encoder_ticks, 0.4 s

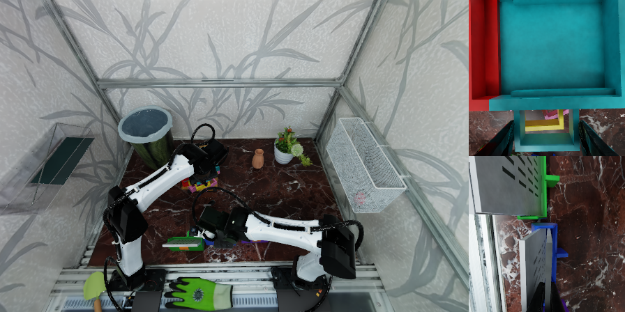R joints 70 85 64 -49 7 -21, 133 -3 133, 23 27 -94, 97 -3 23, 4. L joints -42 112 108 -73 -22 -59, 353 72 197, 41 15 -90, 34 -94 0, 63. Camera -116 -58 893, 64 -1 -77, -1 -100 0
2847,3021,2776,1491,2132,1807,4,1572,3319,3280,1214,1798,1372,63

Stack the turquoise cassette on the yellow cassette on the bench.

2847,3021,2776,1491,2132,1807,0,1572,3321,3281,1209,1799,1369,50
